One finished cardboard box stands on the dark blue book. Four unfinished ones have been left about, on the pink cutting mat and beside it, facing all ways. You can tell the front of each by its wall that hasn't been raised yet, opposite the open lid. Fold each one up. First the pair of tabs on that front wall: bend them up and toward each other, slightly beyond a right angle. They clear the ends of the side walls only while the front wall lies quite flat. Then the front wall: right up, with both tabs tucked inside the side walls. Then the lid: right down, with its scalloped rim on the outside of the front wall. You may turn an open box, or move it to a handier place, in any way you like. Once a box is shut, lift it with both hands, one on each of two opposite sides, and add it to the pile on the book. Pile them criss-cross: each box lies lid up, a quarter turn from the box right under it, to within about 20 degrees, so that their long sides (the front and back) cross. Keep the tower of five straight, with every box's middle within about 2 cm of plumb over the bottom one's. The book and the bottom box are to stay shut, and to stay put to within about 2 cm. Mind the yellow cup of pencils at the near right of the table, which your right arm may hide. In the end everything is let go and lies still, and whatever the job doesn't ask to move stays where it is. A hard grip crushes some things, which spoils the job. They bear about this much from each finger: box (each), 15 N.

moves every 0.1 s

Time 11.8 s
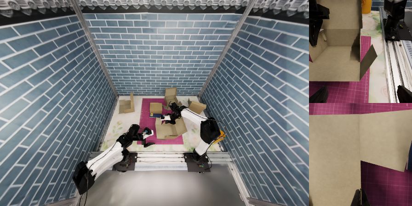C549 R530697352452587493492504600002 L502685314591540507510496401094

R499497502
R499499501
hold
hold
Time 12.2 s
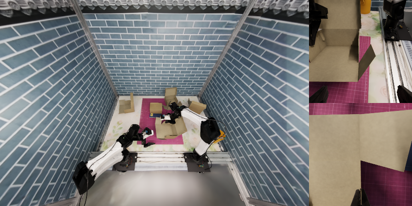C549 R530696353452587494492503600002 L502685314591540507509496401094

hold
R500500500 L508497506503497497500
L515495512505494493500
L527500513505495493500
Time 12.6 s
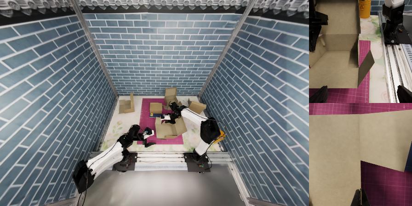C549 R530696353452587494492503600002 L505683314593536507509498400094

L536508513503495494500
L537508513503496496500
L521516510504497497500
L505521509504500497500
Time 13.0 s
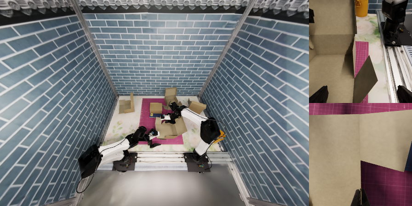C549 R530696353452587494492503600002 L515690314593537504506496400094

L497519506504500498500
L495517513502501500500
L495510518502501500500
L497500524500501502500
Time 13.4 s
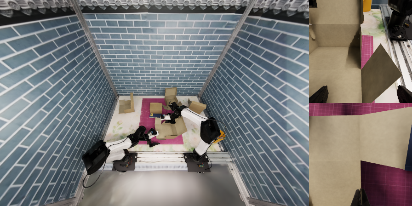C549 R530696353452587493492503600002 L512697318592538505508493401094

L500490524498502504500
L505476529501503501500
L505477532502502500500
L499494524499503503500
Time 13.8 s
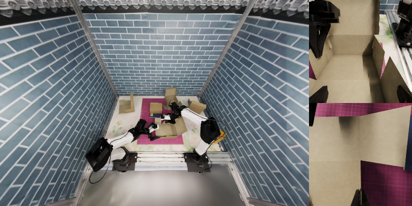C549 R530696353452587494492503600002 L514689329593537506508495400094

L495505517497504504500
L481502504498505503500
L470495494499504501500
L465488487501504500500
